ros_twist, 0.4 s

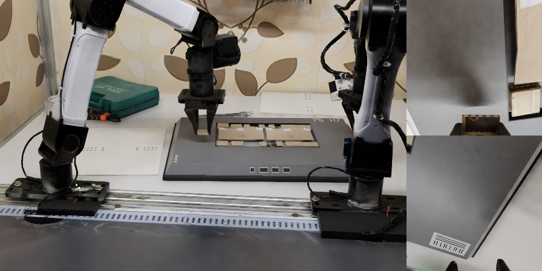R 201 -326 98, 0 -2 -100, 49 -87 2, 29. L 244 32 70, 2 -3 -100, -6 -100 3, 26. Camera -973 -93 534, 93 10 -37, 10 -99 0

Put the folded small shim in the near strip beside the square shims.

right_twist: {linear: {x: -0.099, y: -0.102, z: -0.008}, angular: {x: -0.01, y: 0.03, z: -0.62}}
right_gripper: {position: 0.030}
left_twist: {linear: {x: 0.010, y: -0.141, z: 0.001}, angular: {x: 0.01, y: -0.04, z: -0.73}}
left_gripper: {position: 0.023}
